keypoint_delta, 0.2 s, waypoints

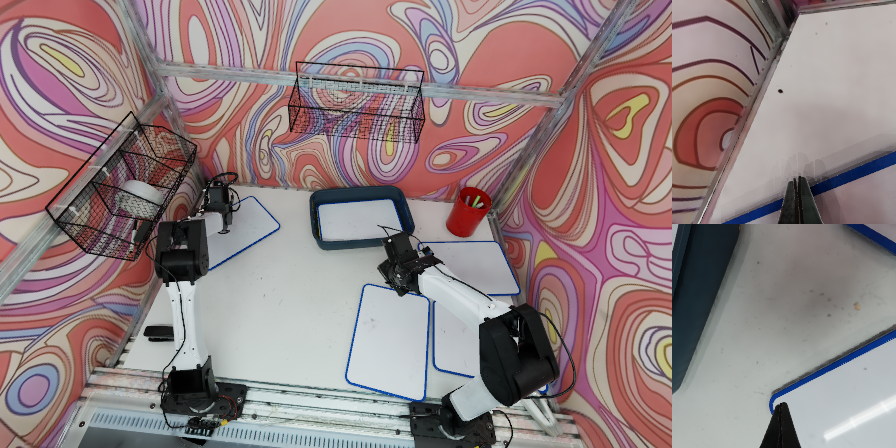R 186 794 448, -1 88 47, 59 39 -71, 0. L -427 861 733, -50 61 61, 86 40 31, 0. Camera 881, 2 78 63, 100 -3 0

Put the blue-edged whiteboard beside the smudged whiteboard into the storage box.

R531498481505509486508505487 L508503496509509495508510497
